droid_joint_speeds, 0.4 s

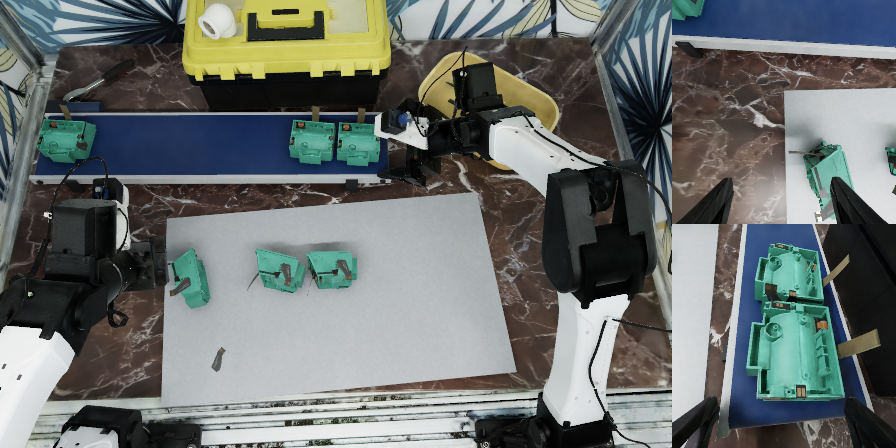R joints 10 127 90 -23 -46 -68, 475 -91 75, 20 78 -60, 97 -9 21, 92. L joints -7 57 41 -41 -7 -8, 264 292 143, 56 5 -83, 6 -100 -2, 73. Camera -4 6 871, 39 -1 -92, -2 -100 0

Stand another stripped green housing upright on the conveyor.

[-0.10, -0.37, -0.44, 0.13, 0.17, 0.31, 0.00, -0.89, 0.02, -0.07, 0.02, -0.64, -0.75, 0.07]
